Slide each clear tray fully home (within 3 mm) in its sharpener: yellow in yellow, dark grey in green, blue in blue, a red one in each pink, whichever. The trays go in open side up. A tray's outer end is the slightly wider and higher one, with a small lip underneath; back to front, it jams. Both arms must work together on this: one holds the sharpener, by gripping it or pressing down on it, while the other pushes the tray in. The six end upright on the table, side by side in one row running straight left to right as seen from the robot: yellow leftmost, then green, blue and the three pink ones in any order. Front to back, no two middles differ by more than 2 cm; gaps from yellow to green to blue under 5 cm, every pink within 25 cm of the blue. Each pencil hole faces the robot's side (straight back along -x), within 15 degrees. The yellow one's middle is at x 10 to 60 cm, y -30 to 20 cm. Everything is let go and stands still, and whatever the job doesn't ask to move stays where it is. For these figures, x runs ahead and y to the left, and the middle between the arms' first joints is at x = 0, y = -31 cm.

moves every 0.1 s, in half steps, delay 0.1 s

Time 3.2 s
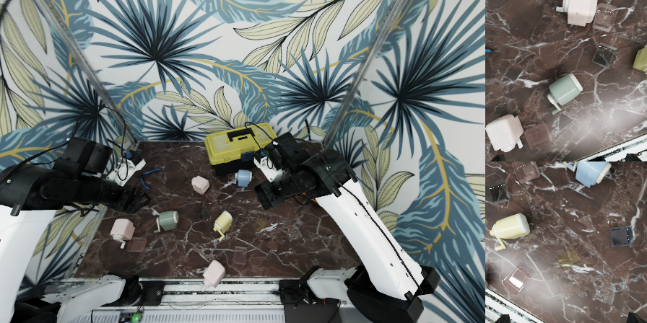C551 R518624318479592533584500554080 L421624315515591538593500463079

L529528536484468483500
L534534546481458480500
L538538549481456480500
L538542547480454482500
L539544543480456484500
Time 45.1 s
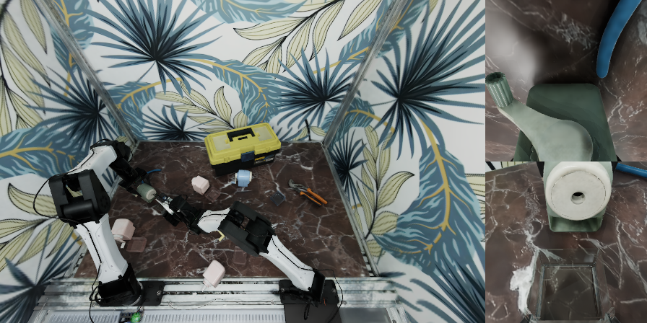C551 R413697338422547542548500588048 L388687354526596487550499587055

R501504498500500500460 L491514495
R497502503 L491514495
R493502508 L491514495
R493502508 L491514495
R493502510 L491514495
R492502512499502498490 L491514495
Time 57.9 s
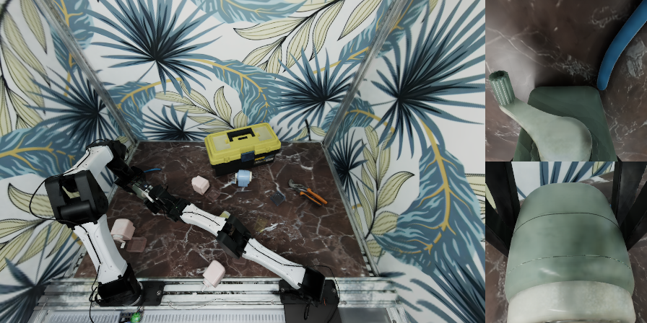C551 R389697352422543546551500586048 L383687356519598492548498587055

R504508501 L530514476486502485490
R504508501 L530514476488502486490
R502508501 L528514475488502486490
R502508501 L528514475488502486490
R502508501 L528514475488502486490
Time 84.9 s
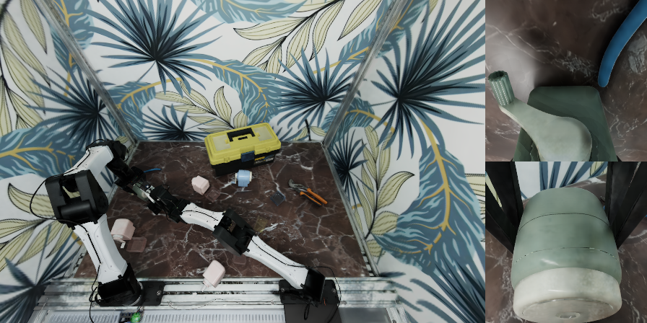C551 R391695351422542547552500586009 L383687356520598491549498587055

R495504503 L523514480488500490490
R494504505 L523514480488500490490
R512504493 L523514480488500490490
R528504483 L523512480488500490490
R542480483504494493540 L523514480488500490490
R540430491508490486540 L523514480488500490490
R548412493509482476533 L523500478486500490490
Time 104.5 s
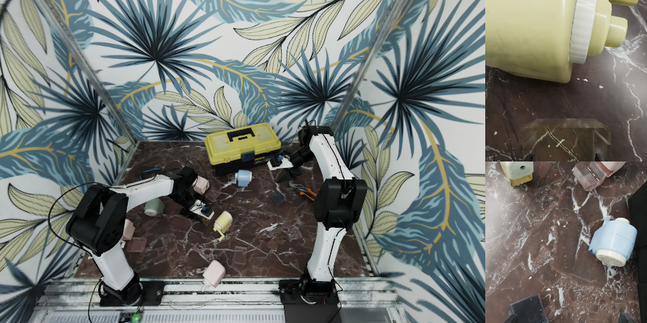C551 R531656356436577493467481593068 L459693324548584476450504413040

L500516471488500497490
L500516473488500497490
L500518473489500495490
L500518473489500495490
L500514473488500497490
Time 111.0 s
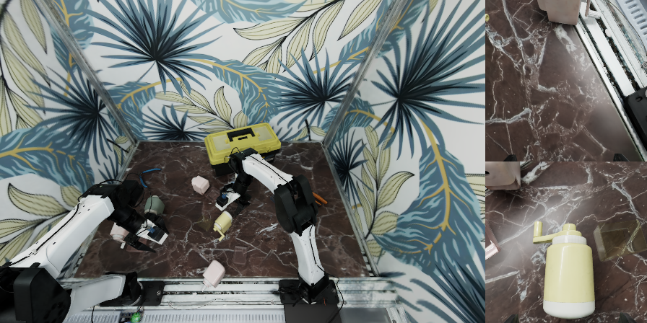C551 R485676325460577451422500563068 L429668293550582473458496410064

L497502495
L499502498
hold
hold
hold
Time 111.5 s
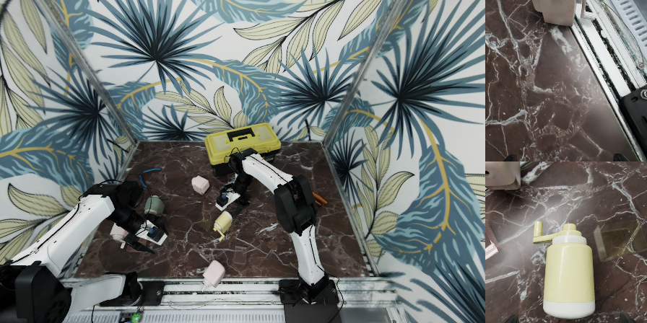C551 R485676325460577451422500563068 L429668293550582471457495410064

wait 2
R486520498501504502500
R471542498505508506500
R465554485503508505500
R459548484504506507500
R462532487506504508500
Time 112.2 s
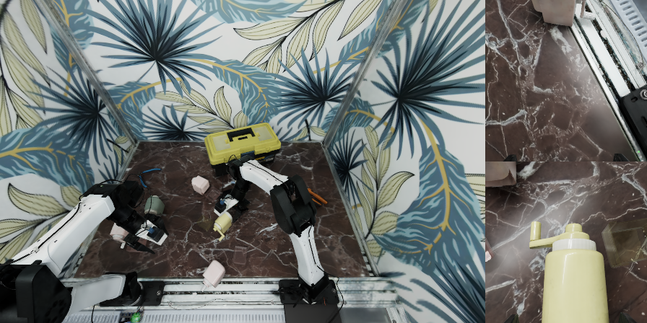C551 R483684321461577450423503564068 L429668293550582471457494410064

R466522488504504507500
R475510493502504507500
R481502494502504509500
R486494498500504508500
R490488499500502506500
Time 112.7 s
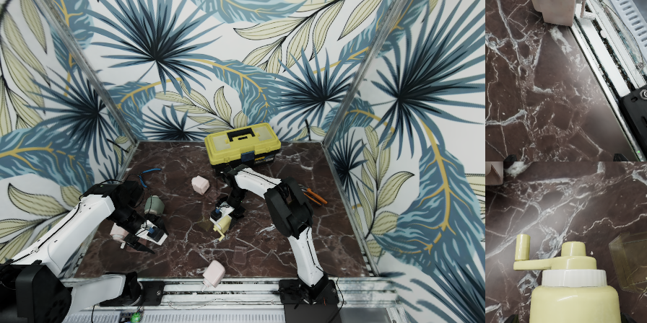C551 R480691317462578450423503564068 L429668293550582471457494410064

R489482503502502509500
R489482503502502509500
R489482503502502507500
R491482502500502506500
R492484500500502506460
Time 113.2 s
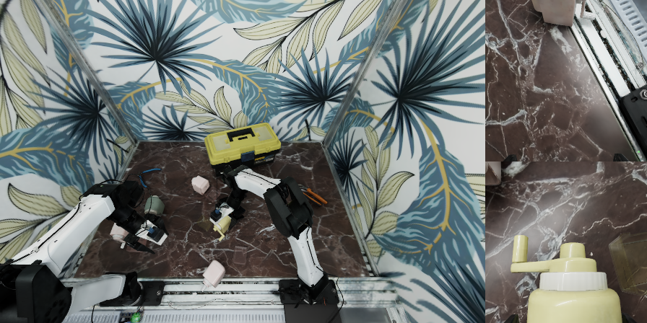C551 R479691317461578451424503565068 L429668293550582471457494410064

R494486500500500506460
R495486503503500505460
R496488501501500502460
R496488501501500502460
R496488501501500502460
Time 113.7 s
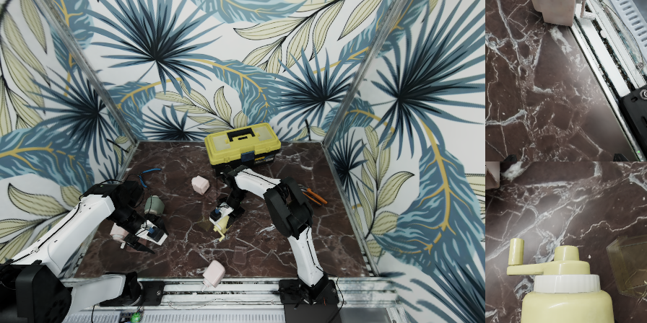C551 R479691317460577450424502565047 L429668293550582471457494410064

R498466499
R501444498498502499490
R496406499494508498490
R492378500493514496490
R476382512496528499490
R465398521498538501490
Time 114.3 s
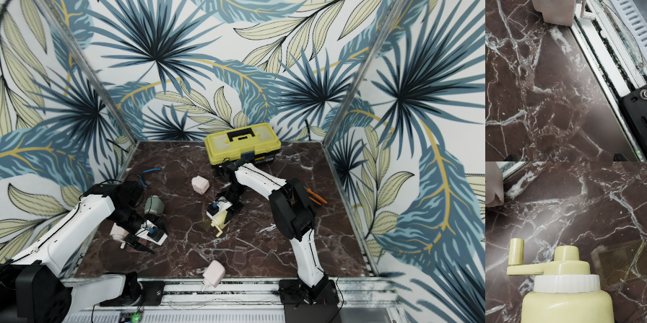C551 R477679319457577453427501568047 L429668293550582471457494410064

R455436526498546501490
R447466537499550502490
R444484542501550502490
R446492542501552502490
R448494541501552502490
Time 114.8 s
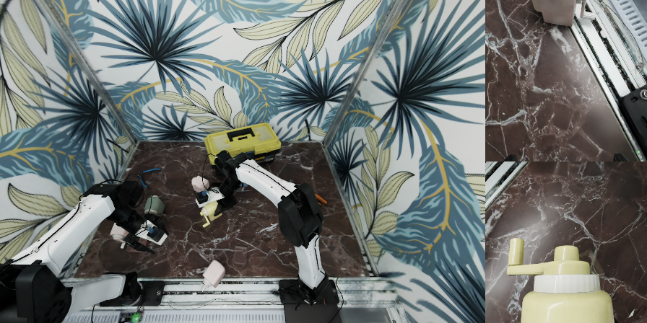C551 R469668323446577465446501584047 L429668293550582471457494410064

R450492543504554501490
R448490547508554502490
R449486552510554503490
R449486554510556503490
R449484554512556503490
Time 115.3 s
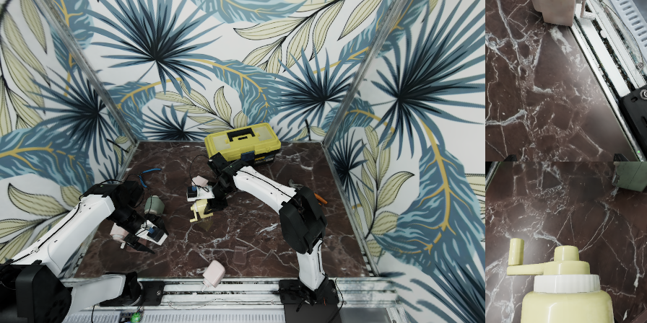C551 R461668325440577479473505596047 L429668293550582471457494410064

R449486554512558503490
R448484556513558504490
R447486557513558506490
R447486559515558506490
R447492559515560506490
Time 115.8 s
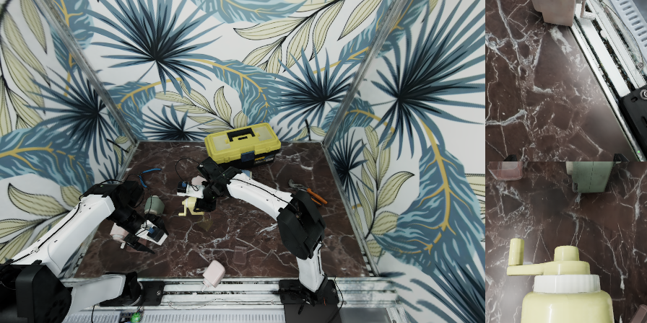C551 R452669328438578497501506600047 L429668293550582471457494410064

R445498559515560506490
R441510560514560508490
R441524560514560508490
R441546558512558508490
R442560554512556508490
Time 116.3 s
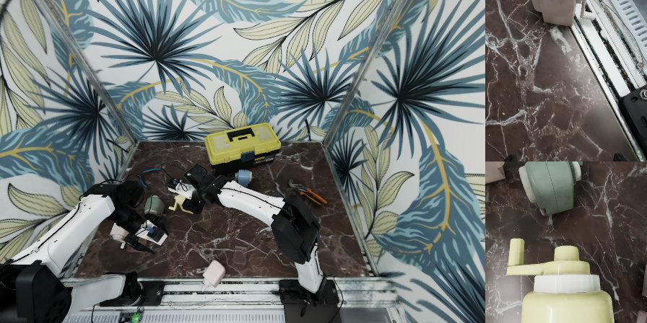C551 R443670331440578516530504595047 L429668293550582471457494410064

R454564543513544506490
R467560534512534503490
R479550529512524501490
R482530534513520504490
R485524535515516505490
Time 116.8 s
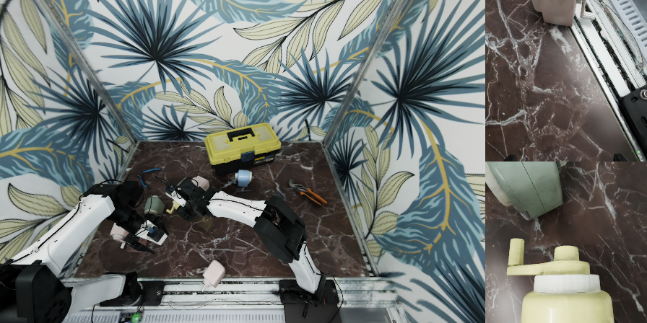C551 R438681330445580524545505589047 L429668293550582471457494410064

R485526535515512505490
R485530535515510505490
R486532533513510504490
R486530533513510504490
R486526531513508504490
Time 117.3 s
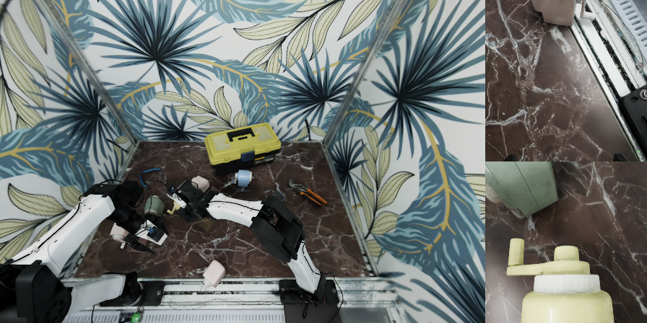C551 R438685330445580526547504588047 L429668293550582471457494410064

R486524531513508504490
R486524531513508504490
R486524531513508504490
R486526531513508504490
R488520532513508504490
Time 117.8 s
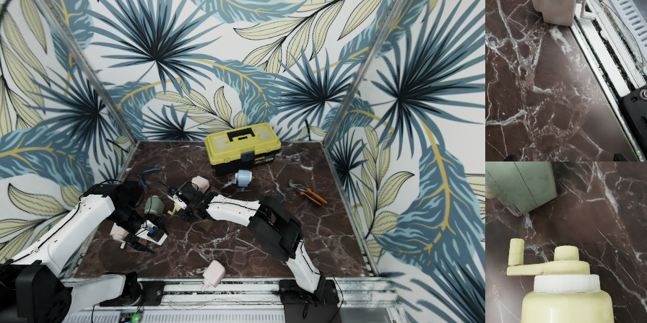C551 R438687330445580526547504588047 L429668293550582471457494410064

R488516532513508504490
R489512530513508504490
R488512532513508504490
R489512530513508504490
R490510526512508503490
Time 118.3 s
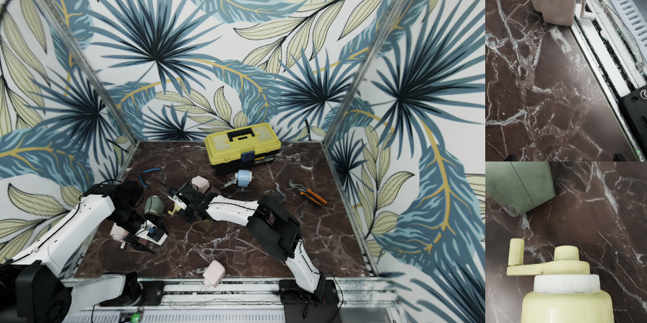C551 R437689331445579527548503588047 L429668293550582471457494410064

R492502521509506505490
R494494515507504504490
R495496509
R499498504
hold
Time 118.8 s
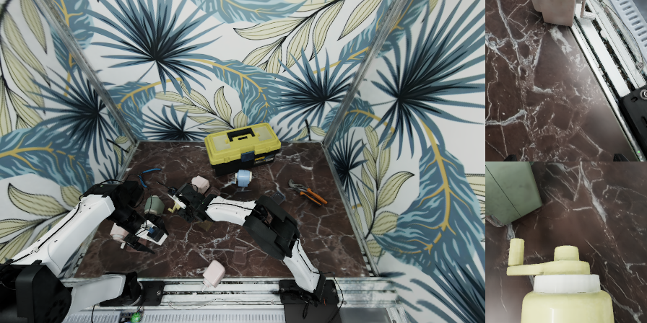C551 R436690334445577533551500586047 L429668293550582471457494410064

hold
hold
R500500500500500500518 L496496505497488503500
R500500500500500500518 L495490511494476505500
R505486497505500510517 L490484518489462507500
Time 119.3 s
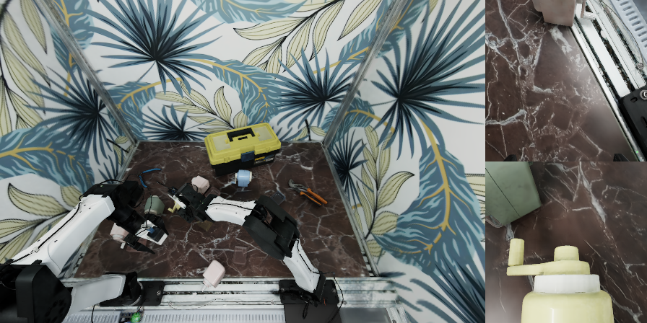C551 R436690335445577533551499586055 L429668293550582471459493409064

R512474493509498517500 L487480523486452511500
R525456485516498530500 L488476526486450511500
R525416487524498545500 L490474526486450511500
R529394486530498553500 L491476524484452512500
R531394486532498555500 L491476522484452512500
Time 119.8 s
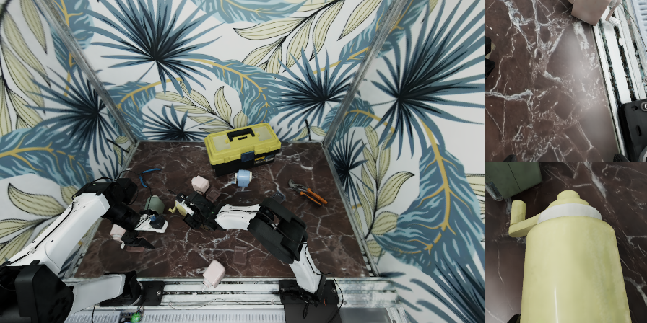C551 R443692330439571536551499586064 L426666297551583478485483403064

R540418477530498553505 L489480522484452512500
R548438471527498550505 L489482522481454513500
R530446482522498538500 L491486516486466511500
R528450483520498537500 L492486519488468511500
R532450482522498538500 L490490518486466511500
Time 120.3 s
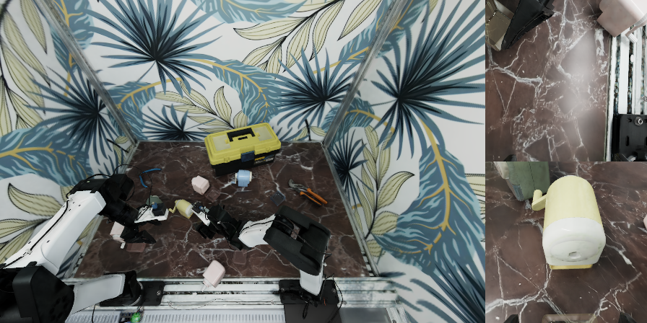C551 R454688323426552544551499586068 L425664300551584483510474404064

R535460481518498530500 L490490518489470509500
R537478480515498525500 L492490521486468511500
R534482483515498525500 L491492522486464512500
R529488486511498520500 L492492521489470509500
R530518484504498507500 L494492521491470510500
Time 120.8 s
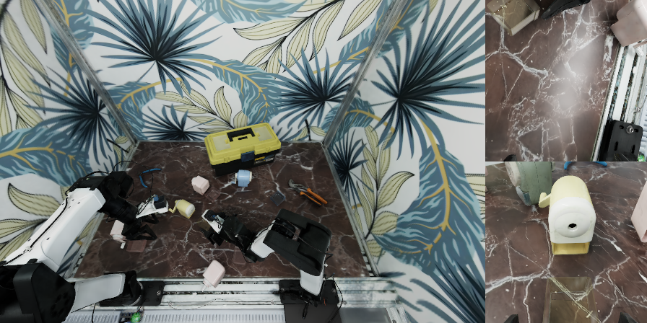C551 R463689318421539547551499586068 L424663302549586484529466411064

R527534485500496500500 L493492523490468512500
R525538485497496497500 L493492523493472510500
R518528489 L494494527490468512500
R506504495 L493494529488464513500
R501494498 L494494534487460515500
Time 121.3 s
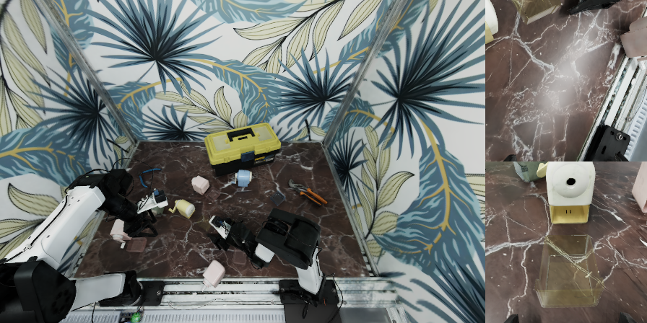C551 R468695315421540547551499586068 L423663304547587485547460421064

L494494534487458515500
L496496536487458517500
R503502497 L495498538489456517500
R505502497 L496498541489456517500
L496498541490456518500
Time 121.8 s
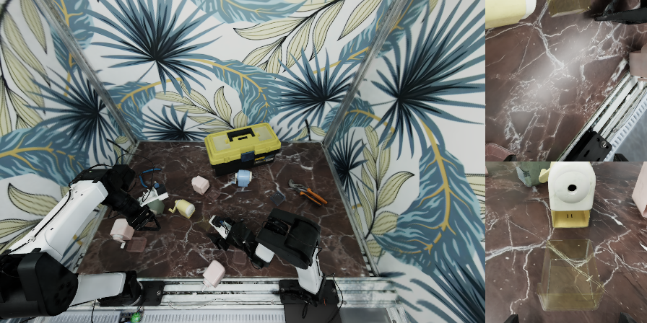C551 R468695315420539546550500587068 L422663307543589484567456441064

L498498541490456518500
L498500541490456518500
L498500541490454518505
L498500543492454519505
L500500544492454519500
